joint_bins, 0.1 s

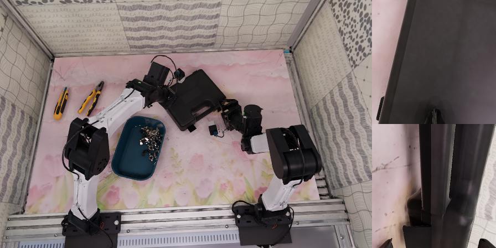R joints 6 107 33 49 -21 -103, 420 -201 44, 79 45 -42, 35 24 91, 79. L joints -31 126 103 -36 6 16, 461 7 80, 37 -36 -86, -74 -67 -4, 0. Camera -8 -29 924, 38 -2 -92, -5 -100 0

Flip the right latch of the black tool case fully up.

128 128 128 127 128 128 216 128 128 128 128 128 128 1
